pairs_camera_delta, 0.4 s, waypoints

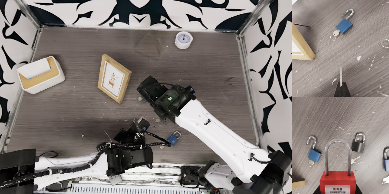R 69 42 651, 7 7 99, 55 83 -10, 38. L -57 120 711, 11 -55 83, 80 55 26, 2. Camera 777, 1 -34 -94

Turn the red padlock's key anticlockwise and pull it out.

R: position x=+15 y=+22 z=+7 rotation rx=-7.7 ry=+7.1 rz=+0.0 grip=-38 | L: position x=-12 y=+6 z=+25 rotation rx=+1.6 ry=-3.5 rz=-0.9 grip=-2
